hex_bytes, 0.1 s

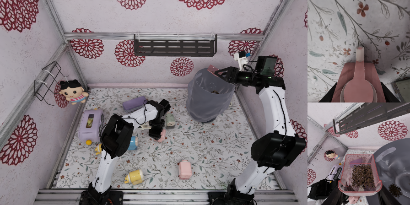R 320 499 600, -71 32 63, 66 62 43, 54. L 23 833 459, 9 100 -3, 26 1 97, 56. Camera 879, 0 76 65, 100 0 0

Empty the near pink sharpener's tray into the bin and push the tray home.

82181E7FE7F980D8077217FB8018018008008007F6
